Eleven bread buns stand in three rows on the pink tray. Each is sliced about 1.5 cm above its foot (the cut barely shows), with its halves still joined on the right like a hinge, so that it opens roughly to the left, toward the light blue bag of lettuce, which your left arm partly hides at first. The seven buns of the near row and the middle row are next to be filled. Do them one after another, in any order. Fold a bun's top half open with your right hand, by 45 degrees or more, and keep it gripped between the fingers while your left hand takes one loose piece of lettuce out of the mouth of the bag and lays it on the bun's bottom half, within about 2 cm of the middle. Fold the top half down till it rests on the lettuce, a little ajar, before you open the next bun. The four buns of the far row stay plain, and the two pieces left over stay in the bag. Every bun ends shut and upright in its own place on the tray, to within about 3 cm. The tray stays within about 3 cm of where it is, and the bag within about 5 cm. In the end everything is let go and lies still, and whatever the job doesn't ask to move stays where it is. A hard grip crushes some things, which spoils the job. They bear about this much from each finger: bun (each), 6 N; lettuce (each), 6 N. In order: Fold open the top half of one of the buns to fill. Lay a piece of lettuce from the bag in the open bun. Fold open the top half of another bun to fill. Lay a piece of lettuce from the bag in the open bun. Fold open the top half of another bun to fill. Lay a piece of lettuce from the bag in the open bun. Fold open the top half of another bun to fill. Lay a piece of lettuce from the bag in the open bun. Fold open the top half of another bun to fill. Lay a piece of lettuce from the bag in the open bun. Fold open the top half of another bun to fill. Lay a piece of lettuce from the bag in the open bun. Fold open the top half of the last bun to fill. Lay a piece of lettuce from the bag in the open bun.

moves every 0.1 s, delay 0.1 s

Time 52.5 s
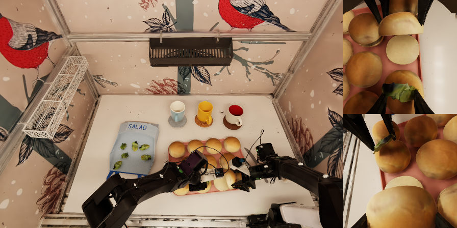C553 R563711319423563499515521597070 L537707318553583515504515401037

L523488505509515490500
L522489505509516490500
L519489504507513492500
L517489503506509493500
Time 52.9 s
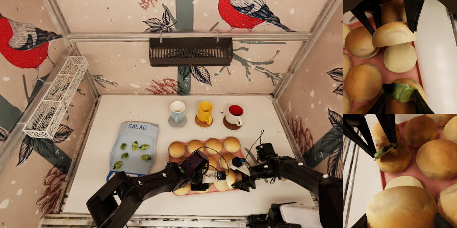C553 R563711319423563499515521597070 L541707318558580513493520402037

L517489505504506494500
L517489505504504494500
L515489505503504495500
L514485505504503494500
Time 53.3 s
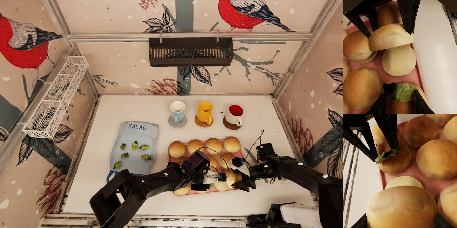C553 R563711319423563499516521597070 L543709318559580511490521403037

L513484506504503494500
L513484506503503494500
L512485506503503495500
L511487504503503495500
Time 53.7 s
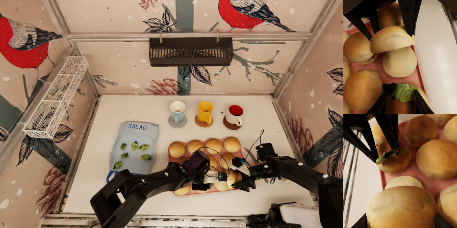C553 R563711319423563499516521597070 L544708319561579512490522403037

L507492502502502497500
L503497500
hold
hold
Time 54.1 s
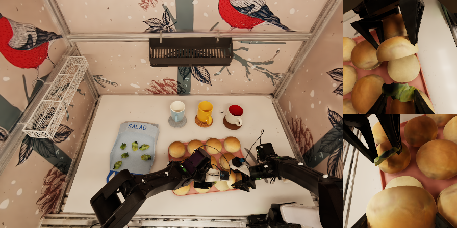C553 R563711319423563499516521597070 L546705320564576512489525404037

hold
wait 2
L506506502
L512511504501499499500
L516517504
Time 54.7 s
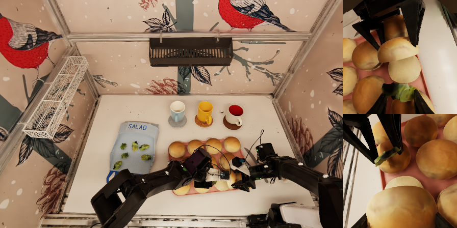C553 R563711319423563499516521597070 L547705320564576512489525404037

L518519503
L519518504
L519516506501498499500
L516512506
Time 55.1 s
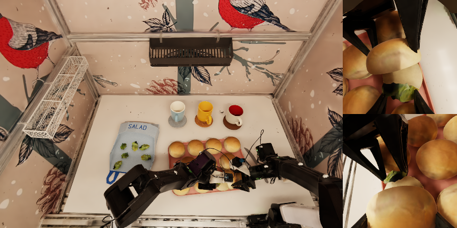C553 R563711319423563499516521597070 L552713320564576510487524404037

L513510505
L507505504
L504502503
L501500503500497500525
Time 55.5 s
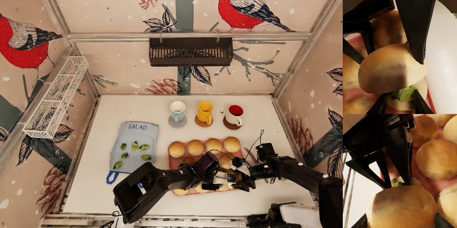C553 R563711319423564499516521597070 L556716321564576510486525404037

L501500503500497501525
L500501502500497501513
L499502501
L498504500
